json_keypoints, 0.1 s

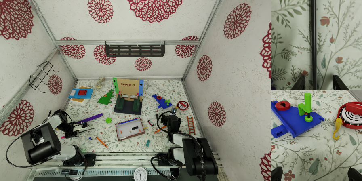R 287 -337 46, 82 -21 -54, -25 -97 0, 93. L 174 377 21, 4 -15 -99, -95 -30 1, 40. Camera -130 -64 879, 64 0 -77, -1 -100 0
{"right": {"points": [189.1, -311.8, 110.8, 301.1, -282.4, 46.1, 272.9, -392.2, 46.5]}, "left": {"points": [169.1, 395.5, 139.0, 145.2, 368.1, 20.8, 202.6, 386.3, 20.3]}}

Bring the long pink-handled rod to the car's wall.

{"right": {"points": [189.2, -311.8, 110.9, 301.3, -282.4, 46.2, 273.0, -392.2, 46.7]}, "left": {"points": [172.9, 395.9, 138.0, 151.0, 370.1, 19.1, 207.8, 387.9, 19.7]}}
